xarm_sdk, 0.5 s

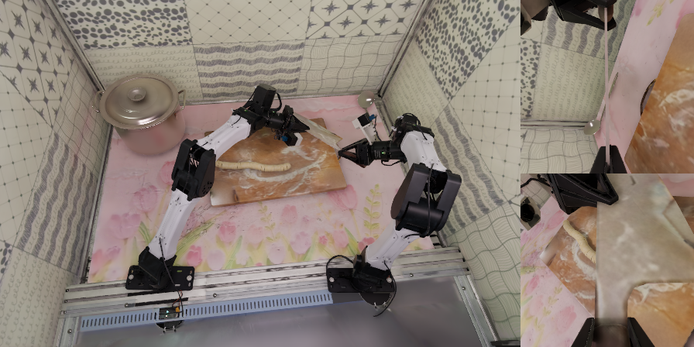R 361 -262 169, 30 80 -52, 68 -56 -48, 27. L 455 -144 168, -1 -95 -32, -34 30 -89, 3. Camera -185 20 944, 51 -1 -86, 1 -100 2
right.set_servo_cartesian([360.9, -262.4, 169.1, -137.3, -45.4, 17.4])
right.set_gripper_position(251)
left.set_servo_cartesian([455.2, -144.0, 167.6, -109.8, -19.2, -173.8])
left.set_gripper_position(32)

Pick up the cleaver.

right.set_servo_cartesian([361.8, -261.9, 168.9, -137.4, -45.3, 17.2])
right.set_gripper_position(560)
left.set_servo_cartesian([454.0, -142.9, 166.3, -110.2, -18.6, -173.8])
left.set_gripper_position(0)
